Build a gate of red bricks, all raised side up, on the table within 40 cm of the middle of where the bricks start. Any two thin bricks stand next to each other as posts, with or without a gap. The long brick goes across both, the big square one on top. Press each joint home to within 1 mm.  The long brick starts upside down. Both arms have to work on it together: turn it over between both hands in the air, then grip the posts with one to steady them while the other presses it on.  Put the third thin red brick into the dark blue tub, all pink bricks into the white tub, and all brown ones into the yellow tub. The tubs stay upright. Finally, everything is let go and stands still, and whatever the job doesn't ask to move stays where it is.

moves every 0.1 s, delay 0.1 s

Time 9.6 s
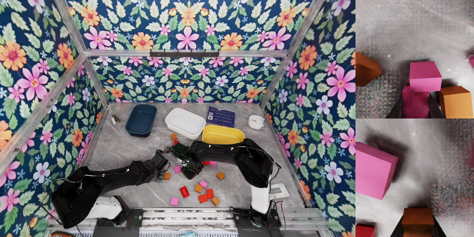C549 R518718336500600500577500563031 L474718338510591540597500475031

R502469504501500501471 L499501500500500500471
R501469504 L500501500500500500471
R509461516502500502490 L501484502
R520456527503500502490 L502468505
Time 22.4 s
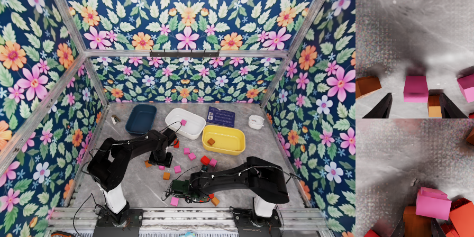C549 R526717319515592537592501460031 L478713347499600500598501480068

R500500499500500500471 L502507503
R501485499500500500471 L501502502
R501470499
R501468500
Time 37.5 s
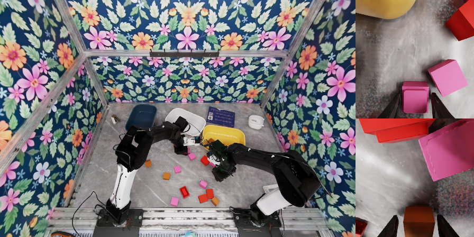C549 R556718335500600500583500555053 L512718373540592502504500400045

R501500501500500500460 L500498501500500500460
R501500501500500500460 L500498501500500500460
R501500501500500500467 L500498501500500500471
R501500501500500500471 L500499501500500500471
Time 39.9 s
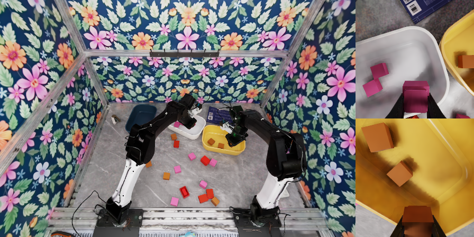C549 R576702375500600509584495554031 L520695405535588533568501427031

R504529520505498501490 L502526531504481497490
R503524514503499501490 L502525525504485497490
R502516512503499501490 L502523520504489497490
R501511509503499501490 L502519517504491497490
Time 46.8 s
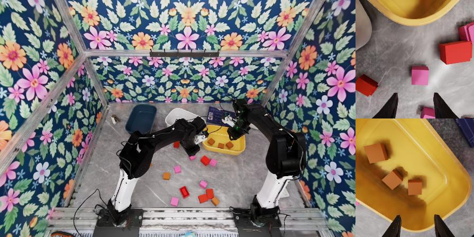C549 R578694381499599514583493555045 L518704364516598512552502415052

R500503500 L502503495
R500503500 L503503495
R500502500 L503506495
R500503500 L502508495
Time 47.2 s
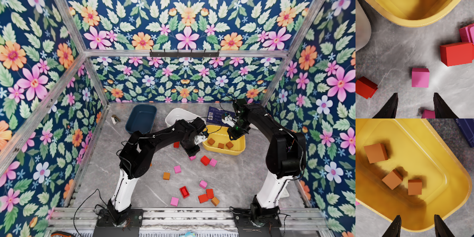C549 R578694381499599514583493555045 L518705365517598512552502414052

R500502500 L502506495
R500502500 L502505495
L502504494
L501505494
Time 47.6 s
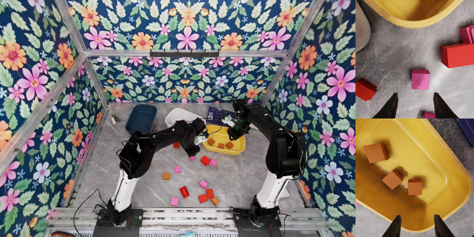C549 R578694381499599514583494555045 L518706365517598513552502414052

L501504494
L500504495
L500504496
L499504497
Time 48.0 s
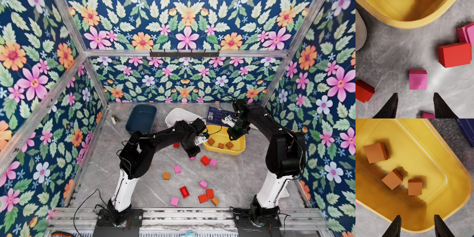C549 R578694381499599513583494555045 L519706364518598512550501414052

L498504498
L498504498
L498503499
L498503499
L499502500
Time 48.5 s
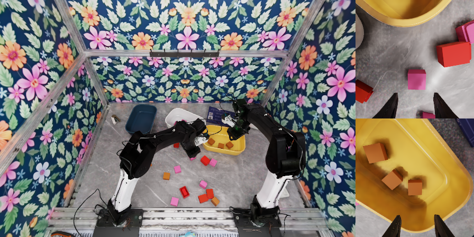C549 R578694381499599514583494555045 L519707363517598511550501413052

hold
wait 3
L501503501
L501507502
L501507501
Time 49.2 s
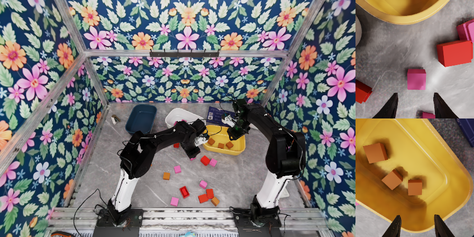C549 R578694381499599514583494555045 L518707363517598510550500413052

L502506502
R500501500 L502502503
L503499503502499498500
L503499503
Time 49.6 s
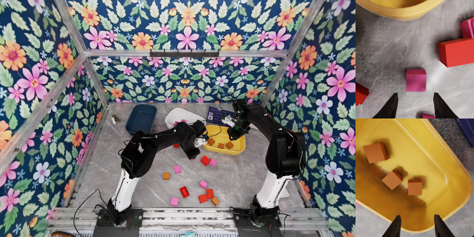C549 R578694381499599514583494555045 L518709363516598509550500413052

L503499503
L504508504
L504519504
L503525503
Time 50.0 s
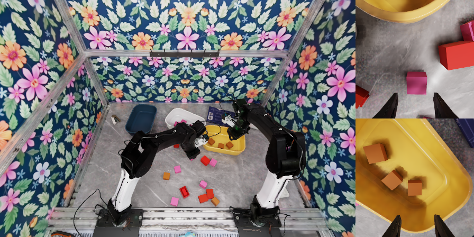C549 R578694382499599514583493555045 L519710363517598510550500413052

L503527503
L504517503
L504507503
L503501503
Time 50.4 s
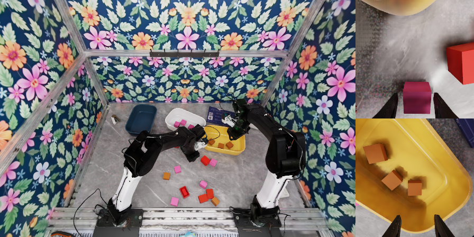C549 R578694382499599514583493555045 L519718363516598510550500413052

L502500502
hold
hold
hold
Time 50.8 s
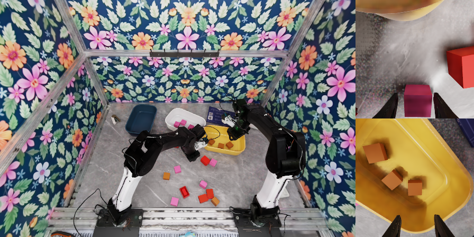C549 R578694381499599514583494555045 L520718364518598511550501413052

hold
L500500500500500500460
L500500500500500500460
L500500500500500500468
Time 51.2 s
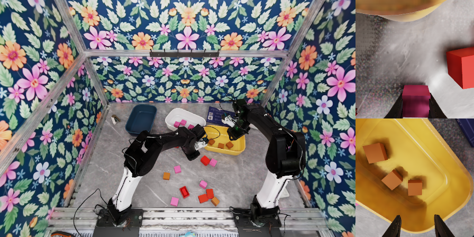C549 R578694381499599514583494555045 L520718364518598511550500414032

L500500500500500500471
L500485502500500500471
L500470503501499499471
L500467504
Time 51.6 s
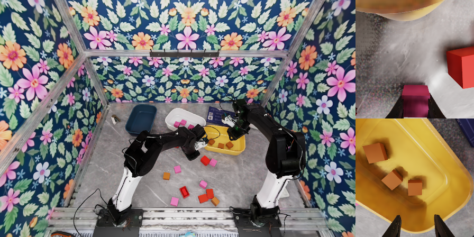C549 R578694381499599514583494555045 L519718364517598510550500414031

L503458515503496496490
L503452523505494495490
L504446530507492493490
L502448536508490492490
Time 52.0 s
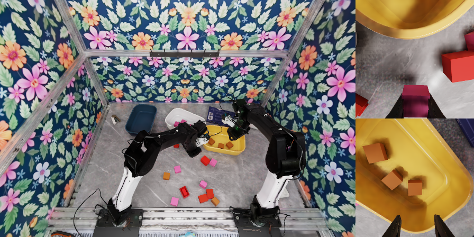C549 R578694381499599514583494555045 L522710367519597512552501415031

L499454539507488492490
L499457539507487492490
R494500492500498500500 L501466542507487492490
R487501484499497500500 L501478545507487492490
